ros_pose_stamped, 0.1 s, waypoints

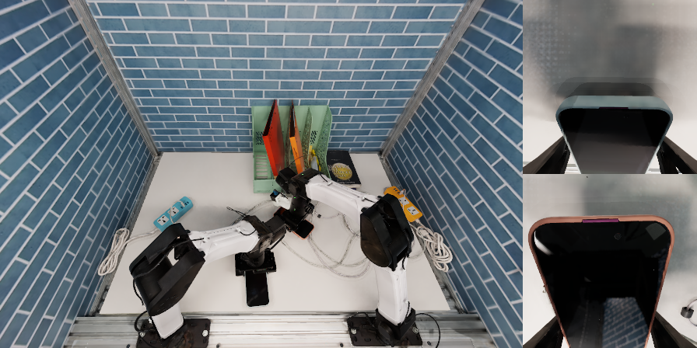R 334 -77 55, -2 -1 -100, 74 -67 0, 74. L 165 71 25, -16 -1 -99, 10 -99 -1, 74. Camera -56 60 801, 64 -1 -77, -1 -100 1
right_pose: {position: {x: 0.3335, y: -0.0769, z: 0.0548}, orientation: {x: 0.913, y: 0.408, z: -0.009, w: 0.002}}
right_gripper: {position: 0.0735}
left_pose: {position: {x: 0.1647, y: 0.0710, z: 0.0250}, orientation: {x: -0.995, y: -0.052, z: 0.081, w: 0.001}}
left_gripper: {position: 0.0739}

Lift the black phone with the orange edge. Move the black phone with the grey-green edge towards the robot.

right_pose: {position: {x: 0.3326, y: -0.0808, z: 0.0635}, orientation: {x: 0.912, y: 0.411, z: -0.005, w: 0.004}}
right_gripper: {position: 0.0322}
left_pose: {position: {x: 0.1704, y: 0.0588, z: 0.0222}, orientation: {x: -0.998, y: 0.029, z: 0.061, w: -0.012}}
left_gripper: {position: 0.0329}
